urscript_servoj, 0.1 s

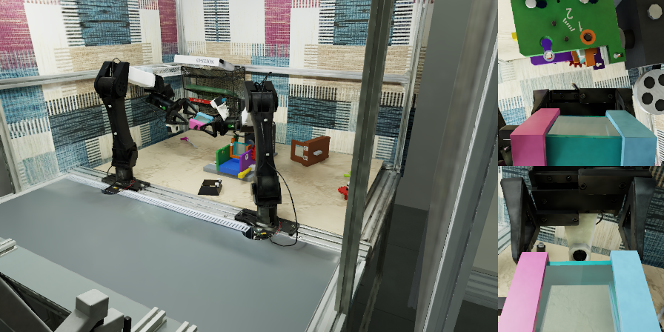R joints 39 112 69 33 -58 -20, 303 117 196, -13 99 -9, 98 14 16, 87. L joints 8 83 65 -62 66 -89, 287 192 214, 20 -89 -41, 97 14 18, 93. Camera -864 -705 576, 82 44 -37, 47 -88 0
servoj([0.6834, 1.9601, 1.1963, 0.5830, -1.0191, -0.3404]) # right
rq_move(17) # right
servoj([0.1448, 1.4432, 1.1392, -1.0853, 1.1502, -1.5547]) # left
rq_move(2) # left

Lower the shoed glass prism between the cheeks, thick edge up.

rq_move(53) # right
servoj([0.1357, 1.4399, 1.1335, -1.0672, 1.1466, -1.5636]) # left
rq_move(1) # left
